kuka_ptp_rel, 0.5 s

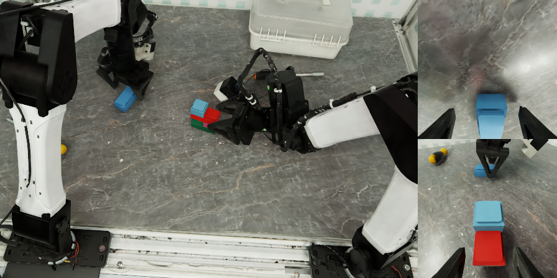R joints 32 105 39 32 -35 -20, 302 -1 53, 28 84 -46, 95 -32 -1, 55. L joints -12 126 99 -68 -1 13, 389 230 27, -8 5 -100, -41 -91 -1, 73. Camera -130 15 700, 50 0 -87, 6 -100 3

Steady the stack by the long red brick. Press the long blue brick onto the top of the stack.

R: PTP_REL {A1 0.00, A2 -0.13, A3 0.11, A4 -0.17, A5 0.01, A6 -0.03}
R: GRIP(55.9)
L: PTP_REL {A1 -0.05, A2 -0.06, A3 -0.14, A4 0.07, A5 -0.03, A6 0.05}
L: GRIP(74.1)
